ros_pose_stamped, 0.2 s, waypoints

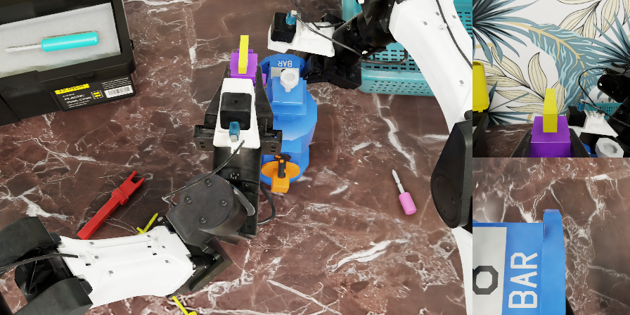R 481 -99 99, 3 55 -83, 100 -6 -1, 9. L 381 -3 259, 98 -8 20, -8 -100 0, 32. Camera 7 -2 857, 41 1 -91, 0 -100 -1
right_pose: {position: {x: 0.4806, y: -0.0986, z: 0.0986}, orientation: {x: -0.699, y: -0.655, z: -0.206, w: 0.200}}
right_gripper: {position: 0.0089}
left_pose: {position: {x: 0.3807, y: -0.0032, z: 0.2588}, orientation: {x: 0.633, y: -0.025, z: 0.773, w: 0.031}}
left_gripper: {position: 0.0318}

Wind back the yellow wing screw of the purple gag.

right_pose: {position: {x: 0.4801, y: -0.0990, z: 0.0940}, orientation: {x: -0.698, y: -0.656, z: -0.205, w: 0.202}}
right_gripper: {position: 0.0000}
left_pose: {position: {x: 0.3798, y: 0.0167, z: 0.2475}, orientation: {x: 0.618, y: -0.007, z: 0.785, w: 0.048}}
left_gripper: {position: 0.0000}
